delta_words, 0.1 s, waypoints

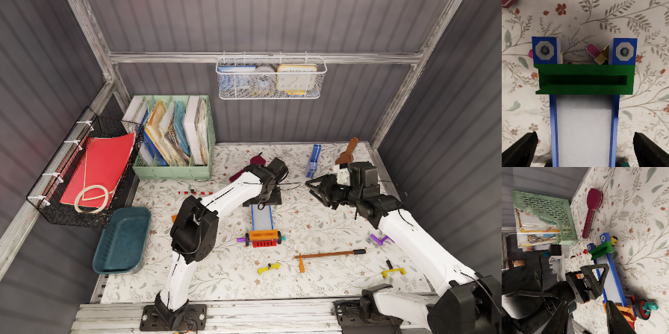R 202 667 447, -64 52 57, 49 84 -22, 33. L 39 796 474, -1 96 29, 100 -1 5, 88. Camera 894, 0 78 63, 100 0 0

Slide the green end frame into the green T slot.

R right 37 down 31 away 29 tipnear 7 cw 9 tipright 5 close 1 L left 1 down 3 near 1 tipnear 1 open 1
